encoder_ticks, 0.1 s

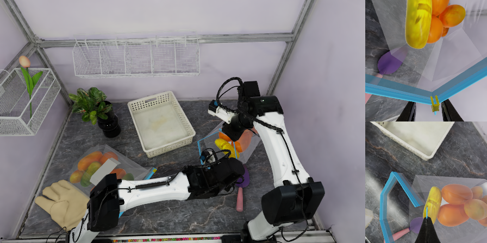R joints 5 91 99 -77 -16 -46, 340 -228 251, 34 31 -89, 79 -61 9, 1. L joints -76 125 108 -19 -24 -108, 222 -264 182, 57 -62 -54, 41 -37 84, 31. Camera -121 -60 875, 63 -1 -77, -3 -100 -1
2110,3082,3175,1176,1871,1528,1,1187,3465,3278,1834,1771,821,31

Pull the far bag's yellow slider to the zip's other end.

2110,3083,3176,1176,1870,1528,0,1192,3470,3294,1832,1776,821,0
